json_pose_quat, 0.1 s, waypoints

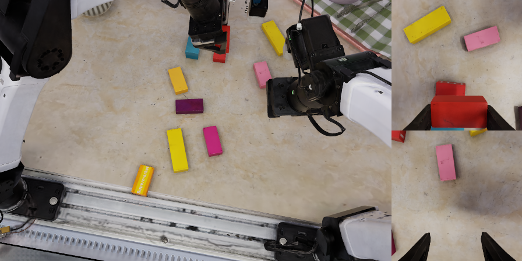R 258 -192 79, 34 11 -93, 24 -97 -2, 61. L 385 -43 85, 11 -39 -92, -99 -9 -8, 59. Camera -111 -66 717, 40 6 -92, 17 -99 1
{"right": {"position": [0.258, -0.192, 0.079], "rotation": [0.034, -0.976, -0.117, -0.180], "gripper": 0.061}, "left": {"position": [0.385, -0.043, 0.085], "rotation": [0.108, 0.717, -0.666, 0.173], "gripper": 0.059}}

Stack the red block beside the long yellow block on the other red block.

{"right": {"position": [0.228, -0.148, 0.074], "rotation": [0.042, -0.973, -0.132, -0.183], "gripper": 0.062}, "left": {"position": [0.405, -0.042, 0.064], "rotation": [0.118, 0.696, -0.694, 0.146], "gripper": 0.047}}
